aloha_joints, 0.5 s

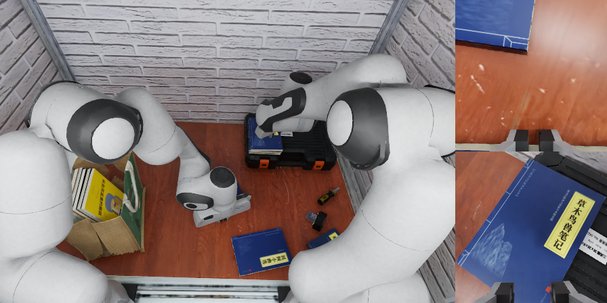R joints -8 16 14 -128 0 151 18, 574 -240 170, 13 8 -99, 53 -85 0, 29. L joints -18 31 -24 -141 52 165 114, 281 -41 16, 2 -1 -100, -37 93 -2, 8. Camera -115 -40 891, 63 -1 -78, 1 -100 3
[-0.314, 0.535, -0.415, -2.460, 0.910, 2.876, 1.984, 0.11, -0.146, 0.286, 0.245, -2.225, 0.004, 2.643, 0.312, 0.37]

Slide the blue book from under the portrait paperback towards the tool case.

[-0.244, 0.561, -0.452, -2.417, 0.845, 2.830, 2.077, 0.10, -0.146, 0.286, 0.245, -2.225, 0.004, 2.643, 0.312, 0.38]
